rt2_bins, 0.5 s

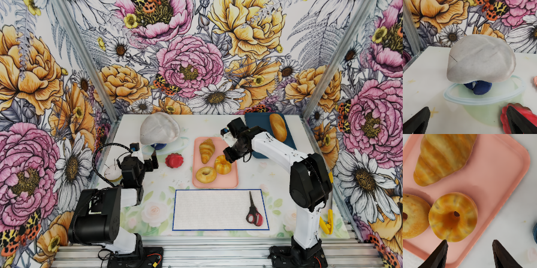R 398 -87 98, 29 18 -94, 53 -85 0, 54. L 399 319 120, 96 1 -27, 3 -100 6, 93. Camera -131 53 886, 65 0 -76, 0 -100 -1

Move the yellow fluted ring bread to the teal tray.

0 135 133 105 124 135 129 106 128 128 128 128 128 128 0
